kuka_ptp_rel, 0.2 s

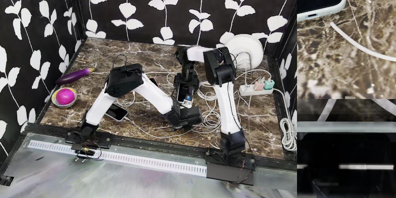R joints 31 128 97 -59 0 30, 363 -91 14, 0 0 -100, 0 -100 0, 75. L joints -80 121 71 -18 -41 -58, 181 -103 14, 69 -17 -71, -25 -97 -1, 10. Camera -642 -85 1025, 67 12 -74, 17 -98 -1

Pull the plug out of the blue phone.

R: PTP_REL {A1 0.07, A2 -0.40, A3 1.39, A4 -2.62, A5 0.09, A6 0.00}
R: GRIP(91.4)
L: PTP_REL {A1 -0.42, A2 -1.82, A3 1.54, A4 -7.56, A5 0.69, A6 -2.68}
L: GRIP(50.8)
